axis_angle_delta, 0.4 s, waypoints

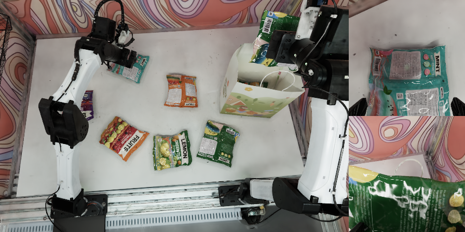R 375 -359 402, 76 -14 -63, -18 -98 0, 80. L 564 131 94, 43 -20 -88, -42 -91 0, 93. Camera 31 -43 890, 31 -2 -95, -7 -100 0

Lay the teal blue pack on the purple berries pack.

right position: 0.1 0.0 -5.5; rotation: 0.22 0.98 0.01 4.9; gripper: 7.9
left position: 0.7 -0.4 -5.0; rotation: 0.13 0.91 0.38 1.5; gripper: 9.4
